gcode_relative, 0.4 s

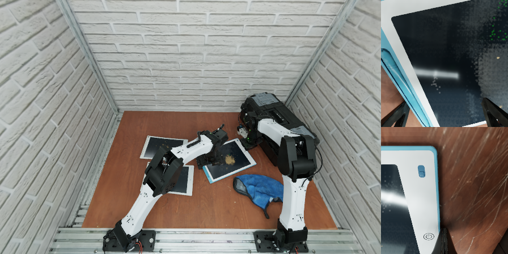R 435 -268 16, 4 -7 -100, 39 -92 8, 0. L 327 -46 19, 0 -12 -99, 21 -97 12, 91. Camera -53 65 800, 64 0 -77, 1 -100 1

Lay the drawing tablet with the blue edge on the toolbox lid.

T1 G91 G1 X-0.3 Y-0.1 Z0.2
T2 G91 G1 X0.5 Y-0.1 Z-0.1 A0.1 B0.0 C0.3 S91.9
